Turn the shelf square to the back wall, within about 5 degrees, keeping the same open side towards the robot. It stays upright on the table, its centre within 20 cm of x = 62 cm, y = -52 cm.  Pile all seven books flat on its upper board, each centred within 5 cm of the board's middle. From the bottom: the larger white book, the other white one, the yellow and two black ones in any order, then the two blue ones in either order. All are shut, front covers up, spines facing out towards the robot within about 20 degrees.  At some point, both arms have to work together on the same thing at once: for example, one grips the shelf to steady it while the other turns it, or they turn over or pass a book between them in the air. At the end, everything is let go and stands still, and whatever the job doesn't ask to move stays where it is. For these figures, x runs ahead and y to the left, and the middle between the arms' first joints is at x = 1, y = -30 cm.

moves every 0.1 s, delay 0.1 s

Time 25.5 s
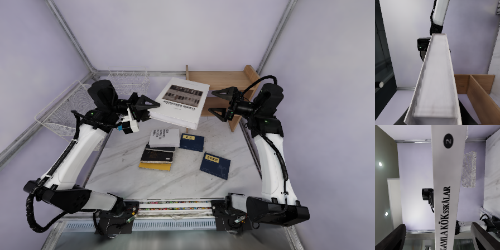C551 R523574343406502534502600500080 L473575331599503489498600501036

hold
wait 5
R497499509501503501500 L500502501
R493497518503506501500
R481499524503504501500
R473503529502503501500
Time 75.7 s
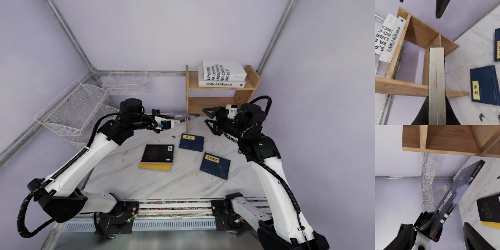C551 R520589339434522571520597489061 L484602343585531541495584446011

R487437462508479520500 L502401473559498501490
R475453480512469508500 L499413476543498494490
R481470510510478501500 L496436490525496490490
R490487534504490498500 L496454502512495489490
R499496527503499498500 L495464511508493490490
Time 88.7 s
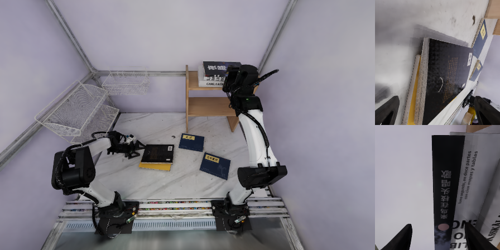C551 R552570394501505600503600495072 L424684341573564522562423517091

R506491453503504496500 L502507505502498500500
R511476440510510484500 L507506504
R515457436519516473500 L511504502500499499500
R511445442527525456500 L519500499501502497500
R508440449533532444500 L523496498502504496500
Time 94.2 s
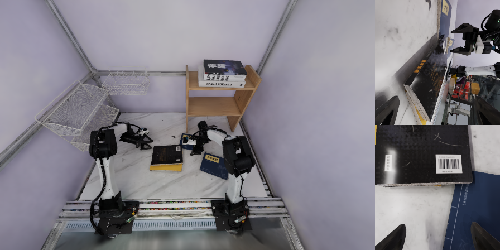C551 R506688347444583495494502600080 L437682353595528488528404497091

hold
hold
hold
R495499505502501501500 L500502499501502500500
R490500509504502501500 L501504499502503500500
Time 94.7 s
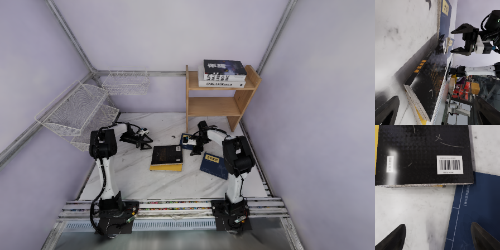C551 R506688346444582495495503600080 L437682353595528489528404496091

R482502510504502501500 L501508499501504500500
R476504510505502501500 L502513497500504501500
R474507508504501501500 L503515499499503501500
R475508508505501501500 L504515500499503501500
R479508507504500500500 L508513503500501501500
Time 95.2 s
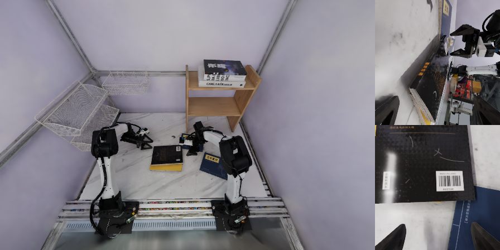C551 R497689346442581496494501600080 L437684354595527488527404494091

R482507505504499499500 L512511505
R489506504503499499500 L519508503501500502500
R494503505503499499500 L524508501
R498501507504500499500 L526508497
R499500508503500499500 L526507496501502503500
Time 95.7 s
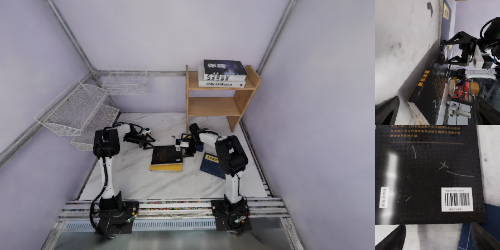C551 R493691344442581494492502600080 L441685356596526489526403496091

R499500508504500499500 L524504491500503501500
R499500508504500499500 L522500487499503500500
R499500508504500499500 L515495485499504499500
R499500508504500499500 L510489485498504497500
R499500508503500499500 L506491491499503498500
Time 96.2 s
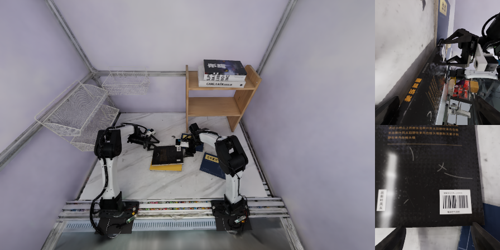C551 R493691345442581494492502600080 L448685353596525486525403495091

R499500507503500499500 L504493496
R499499506 L504495499
R500499504 L504496500
R499499502 L504498498
L504499498
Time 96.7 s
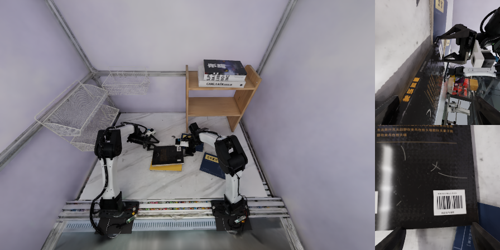C551 R493692346443582496492500600080 L448683352596524485524403495091

L504499498
L504499498
L504499498
L504499498
L503499499
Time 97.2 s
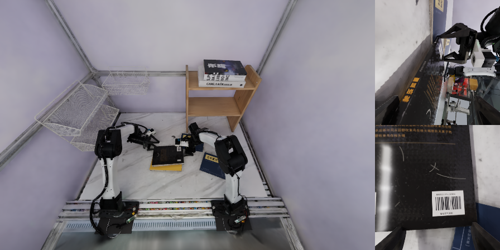C551 R493692346443582496492499600080 L448683352596524484524403495091

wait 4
L500498500501499499500
L500496500
L502496496
L503495493502499500500
L503494489
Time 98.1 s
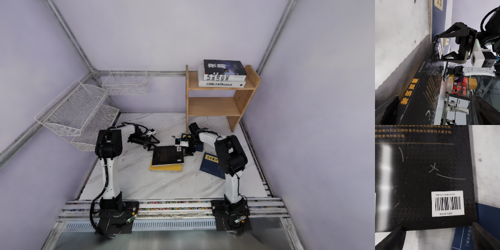C551 R493691346443582496492499600080 L449683351596523484523403496091

L503491487501500501500
L503489491
L502490495
L501491496
L501491497
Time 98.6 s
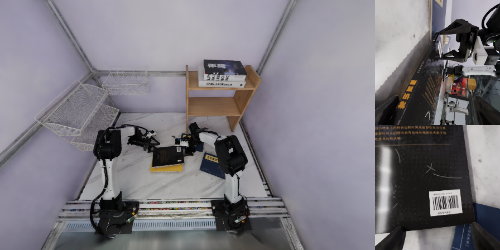C551 R493691346443582496492499600080 L450684349596523485522403496091

L501491497
L501491497
L501492497
L500494498
hold
L498502500
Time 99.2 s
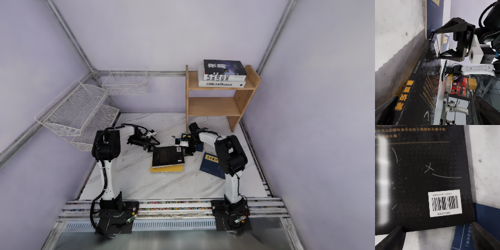C551 R493691346443582496492499600080 L451681348596523485523403495091

L498503501
L498503501
L499502501
L499502501
L499502501
L499502501
L499502501
L499502500
R502501497499499499480 L499502500500500501460
R503502495498499499480 L499502500500500501460
R510497489497496498489 L499501499499500500460
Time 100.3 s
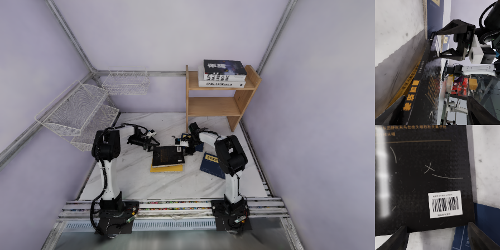C551 R493691346443582496492499600067 L450681348596524485523403495062

R517493483495493498500 L500500499499500500460
R537483479494491498500 L500498499498500500460
R552472477494490500500 L500495499497500500477
R570465487495498498500 L500488503496497499490
R577463494496504497500 L500481507494494499490
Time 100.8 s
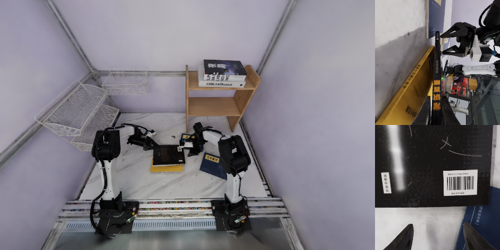C551 R504689343446584489485503599061 L450681348596524484524403496011

R570464510499525485500 L498463510494490499490
R561467524502542474500 L497445513495485499490
R527450533512559472500 L495434510507487500490
R500434539521570475500 L494432509517489501490
R476417531530570488500 L502445508537501506490
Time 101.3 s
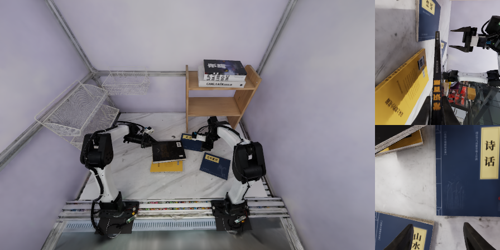C551 R523675349471595515530495595061 L449665349596529497529404496011

R468407524537568501500 L510461507552512512490
R473403512538563515500 L519467510561520516490
R476398505539558525500 L526464512567524517490
R480396498537552536500 L529451514570525515490
R482394493537548542500 L528442515572524513490
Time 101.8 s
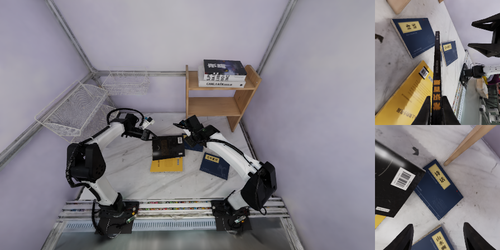C551 R505649349488580558575469558061 L454655349589546500538427443011

R489395486534544549500 L527432516573523512490
R494396482532540553500 L528427516574523511490
R504399478528537558500 L528420514576521510490
R511400475526535561500 L528414513578520509490
R519404472523532564500 L527406509580518508490
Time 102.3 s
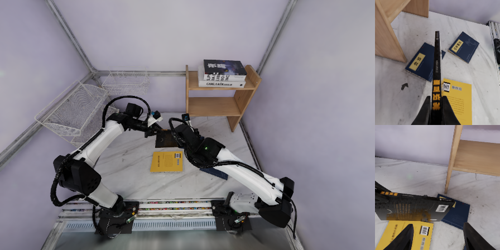C551 R496619338485549586599501517061 L465637350582556513519496402011

R524408470521529566500 L527398508582516507490
R533415470517527567500 L524389502583514505490
R540421471514525568500 L522382497584511504490
R546428472511523569500 L517372489584508502490
R549434471509522569500 L513363481585505499490
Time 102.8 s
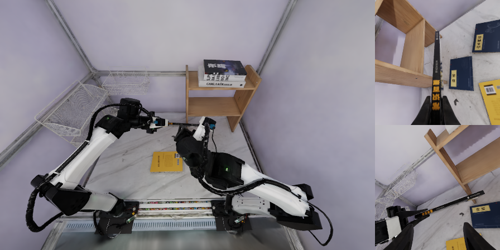C551 R500593324484520597577564500061 L474612346581547534492568427011

R549441473506517568500 L508361470579503494490
R548448475503513566500 L503362461572502490490
R529454482500503555500 L500386465552502487490
R509458487499493544500 L498409472535502485490
R479465506500488525500 L497433485522500486490
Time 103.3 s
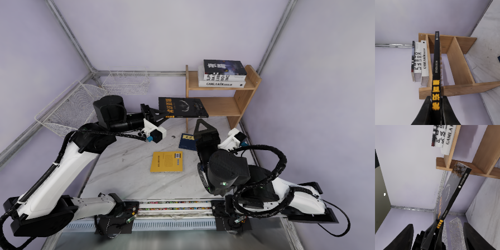C551 R512575312484504599516599498061 L479583332587521545485598484011

R457471521501486510500 L498449492515500487490
R466477530501495502500 L498452496514499488490
R475486531500503498500 L497452497514499488490
R491492518500504499500 L497452498515498488490
R505489508501504502500 L497452498514498488490
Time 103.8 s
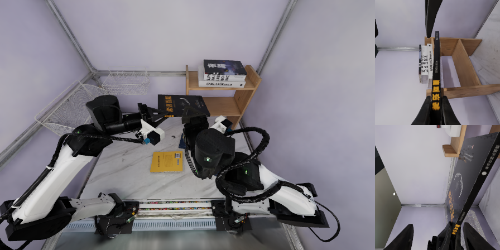C551 R499569321477504597508600497061 L480580330588518545486598487011

R514484500502503505500 L497452498514498488490
R514484500502503505500 L497452498515498488490
R514484500502503505500 L497454498514499489490
R514484500502502505500 L498460499513499490490
R513487500502502504500 L499467499511499491490
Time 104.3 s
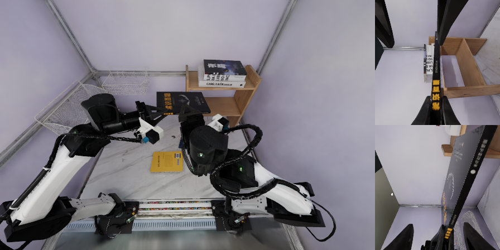C551 R499568322478504597507600497061 L479574329588513546490599491011

R510492501502502503500 L500476500509500493490
R504496501 L500482500507500495490
L500487500506500496490
R497502501 L500491500504500497490
R496503501 L499495500
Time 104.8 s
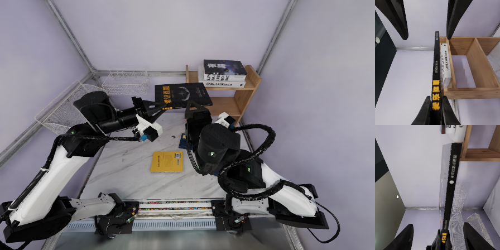C551 R503565322480501598503600499061 L479569329588505547496600498011

R496504501
R496504501 L500503500
R496504501 L500504500
R496505501 L500505501
R497504501 L500505501
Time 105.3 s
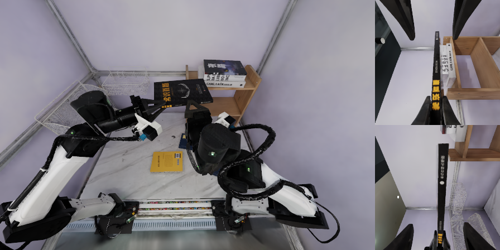C551 R502565322480501598503600500061 L479567329588502547498600501011

R498503501 L501505501
L501505501
L500504501
L500504501
hold
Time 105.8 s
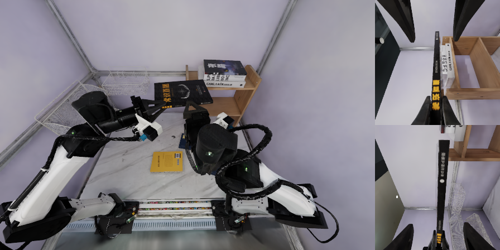C551 R502566322480502598504600499061 L479568329588502547497600500011

hold
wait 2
R493499505500496500500
R486498511500492501500
R487499524500494500500
R489498533501496501500
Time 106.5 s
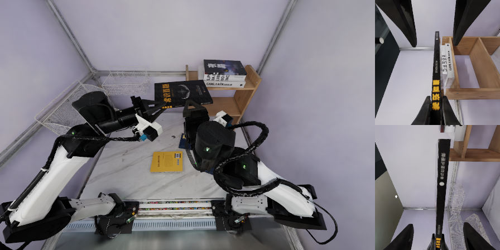C551 R501567325479502598506600499061 L479568329588502547497600500011

R500497532501502501500
R508494526501505502500
R507490512502503503500
R506486504502501504500
R503485498502499505500
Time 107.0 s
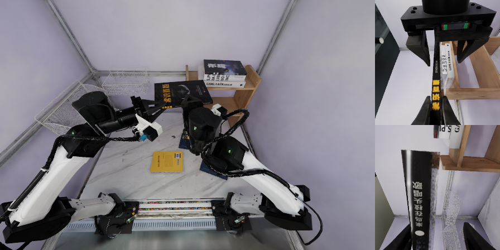C551 R501571338485506599510599496061 L479568329588503547497600500011

R502486497502499505500
R502488498502500504500
R501490498502500504500
R501491498502500503500
R500493498501499503500
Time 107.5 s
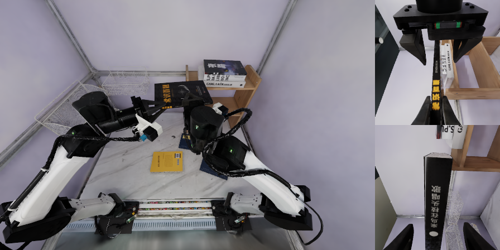C551 R502569337485504599508600497061 L479568329588503547497600500011

R500495499
R500497499
hold
hold
hold
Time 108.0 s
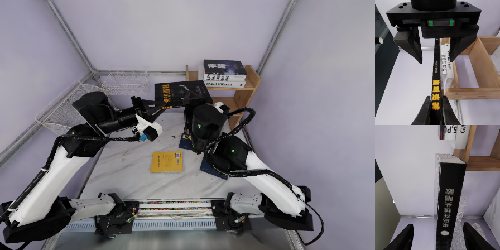C551 R502567337485503599506600498061 L479568329588503547497600500011

R500501501500500500460
R500501500500500500460
R500501500500500499460
R499501500500500499479
R500501500500500499490
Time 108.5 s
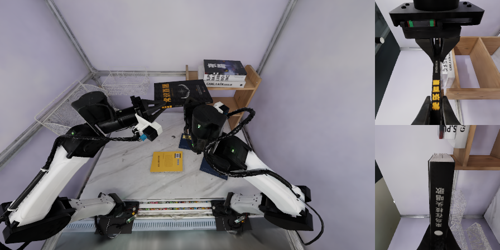C551 R502567337484503599504600498011 L479567329588502547498600500011

R501503501500501497490 L501503501
R501503501500501497490 L501503501
R500503500500501497490 L501503501
R500503500500500497490 L501503501
R500503500500500497490 L501503501
R500503501500500497490 L501503501
R500503500500500497490 L501503501
R500503500500500497490 L501503501
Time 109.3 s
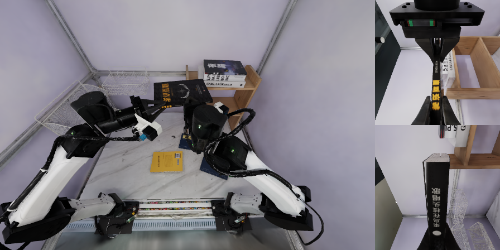C551 R502566337484502599503600498011 L479567329588502547498600500011

R500503500499500497490 L501503501
R500503500499500497490 L500503501
R500503500499500497490 L500503501
R500503500499500497490 L501503501
R500502500499500497490 L501503501
R500502500499500497490 L501502501
R500502500499500497490 L500502501
R500502500 L501502501
L500502501
R500502500 L501502501499500501516
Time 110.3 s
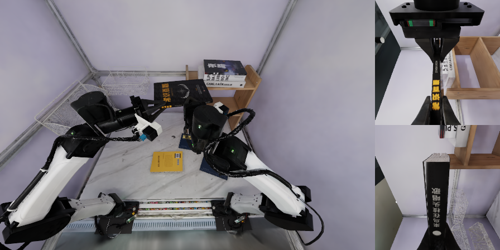C551 R502567337484502599503600498011 L479567329588502547498600500011

R500502500 L500502501500500501516
L501500501500500500513
R499494500501500506490 L500492500502500498500
R499492500502500508490 L499487498504500496500
R500492500502500508490 L499487499504500496500
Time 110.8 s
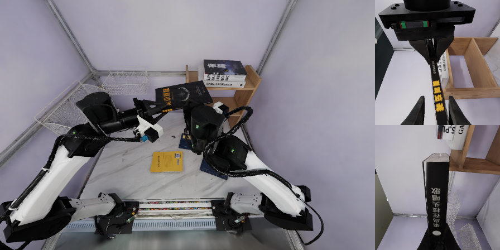C551 R502569337484506599513599496011 L479571329588507546494600496026

R500492500502500508490 L490493484500505498500
R500493500502500508490 L481502470496510499500
R498495500501499506490 L465515466484509499500
R497496499501498505490 L452529467473505500500
R497497501500494503490 L467561499451498502500
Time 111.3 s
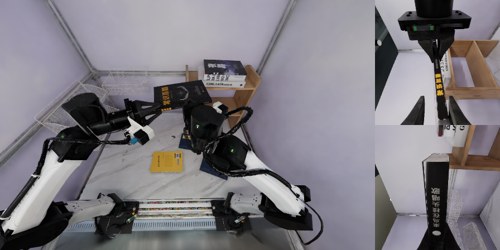C551 R501568337483504598509600497011 L472569325590505543497600496026

R499498503500490501490 L488591531432493504500
R518492514500488502490 L506620555417491506500
R537486523502489504490 L510636563410488508500
R559476528504493506490 L503635550411485508500
R568464525507495508490 L496620529416483506500
